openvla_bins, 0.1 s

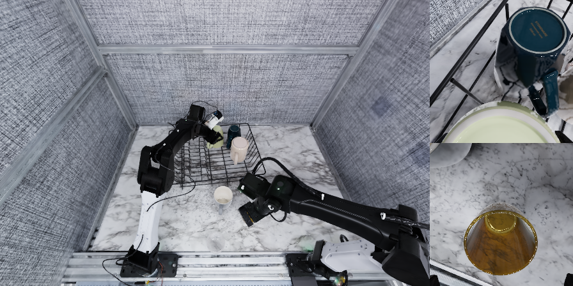R 153 259 656, -6 53 85, 87 -39 31, 95. L 8 -48 900, 61 10 79, 59 60 -54, 77. Camera 795, 0 -64 -77

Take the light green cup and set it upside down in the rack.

128 128 128 128 128 128 255 128 128 128 128 128 128 98
